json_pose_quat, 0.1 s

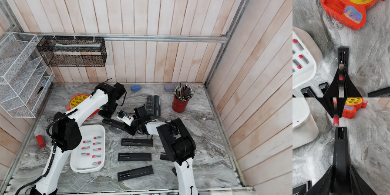R 402 17 20, 27 72 -64, 94 -35 1, 40. L 427 112 84, 11 23 -97, 94 -33 3, 9. Camera -86 -97 879, 64 -1 -77, 2 -100 3
{"right": {"position": [0.402, 0.017, 0.020], "rotation": [0.239, -0.742, -0.519, -0.352], "gripper": 0.040}, "left": {"position": [0.427, 0.112, 0.084], "rotation": [0.063, -0.808, -0.575, -0.112], "gripper": 0.009}}

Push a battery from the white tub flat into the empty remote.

{"right": {"gripper": 0.028}, "left": {"position": [0.439, 0.113, 0.064], "rotation": [0.076, -0.810, -0.566, -0.130], "gripper": 0.000}}
